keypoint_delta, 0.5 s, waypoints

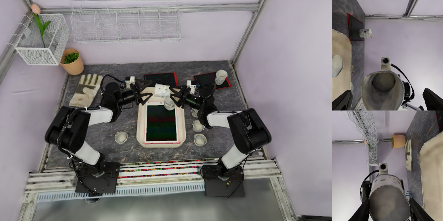R 43 709 516, -87 5 50, 2 100 -5, 56. L -65 697 523, 88 4 47, 3 -100 4, 91. Camera 916, 2 87 50, 100 -2 0

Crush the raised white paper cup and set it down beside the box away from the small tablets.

R500496501505503503502483508 L501501503496491502500500507
